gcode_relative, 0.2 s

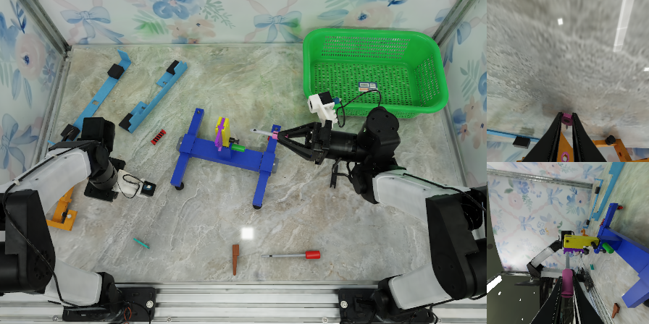R 323 -78 210, 18 98 -3, 10 -5 -99, 15. L 278 345 24, 8 17 -98, -98 20 -4, 17. Camera -2 0 844, 39 1 -92, 0 -100 -1

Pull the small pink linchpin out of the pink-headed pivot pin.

T1 G91 G1 X0.0 Y0.0 Z0.0 A0.0 B0.0 C0.0 S0.0
T2 G91 G1 X0.2 Y-0.1 Z-3.4 A0.0 B0.0 C0.0 S0.0
